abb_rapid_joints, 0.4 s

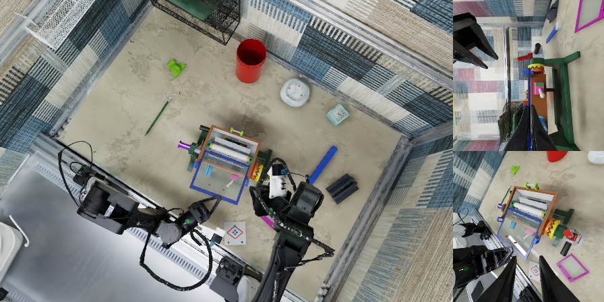R joints 6 76 75 -67 -38 -17, 267 -173 239, 21 65 -73, 56 -69 -45, 36. L joints -86 117 40 78 -65 91, 180 -82 133, 93 -36 -1, -1 0 -100, 3. Camera 163 -126 1189, 16 9 -98, 53 -85 0
T_ROB_R: MoveAbsJ [5.8,75.9,74.6,-67.4,-38.5,-17.5], vmax, fine, tool0;
T_ROB_R: g_MoveTo 35.9;
T_ROB_L: MoveAbsJ [-86.3,117.2,39.9,78.1,-65.1,90.7], vmax, fine, tool0;
T_ROB_L: g_MoveTo 3.3;

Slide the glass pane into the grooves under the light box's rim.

T_ROB_R: g_MoveTo 36.0;
T_ROB_L: MoveAbsJ [-83.7,118.4,39.6,81.0,-62.4,92.4], vmax, fine, tool0;
T_ROB_L: g_MoveTo 0.0;
